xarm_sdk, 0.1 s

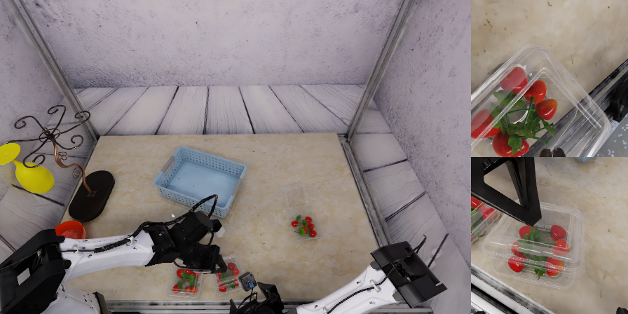R 58 -93 97, 70 38 -61, 49 -87 1, 79. L 136 -25 77, -8 -64 -77, -24 -74 63, 0. Camera -131 -67 874, 66 0 -75, 0 -100 -1
right.set_servo_cartesian([58.3, -93.1, 96.7, 178.7, -52.7, 30.1])
right.set_gripper_position(774)
left.set_servo_cartesian([136.1, -24.7, 77.3, 140.4, -5.2, -13.5])
left.set_gripper_position(0)

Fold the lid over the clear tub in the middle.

right.set_servo_cartesian([61.2, -91.2, 101.4, 178.8, -54.5, 29.9])
right.set_gripper_position(780)
left.set_servo_cartesian([134.7, -28.6, 73.1, 139.5, -5.8, -13.5])
